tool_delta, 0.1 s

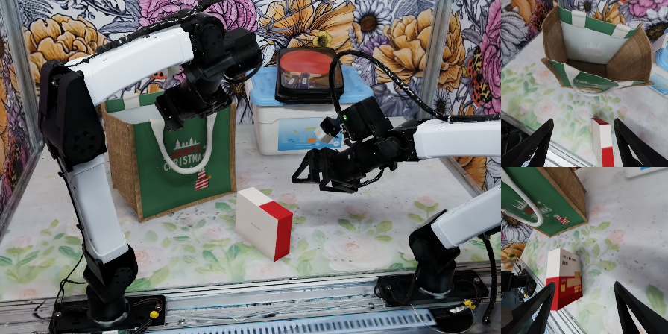R 127 588 950, -66 63 41, 75 50 43, 81. L -122 437 943, -29 76 58, 80 -14 59, 83. Camera 717, 0 50 86, 100 0 0

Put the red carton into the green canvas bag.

R518515478501499491501 L459511507504493503503
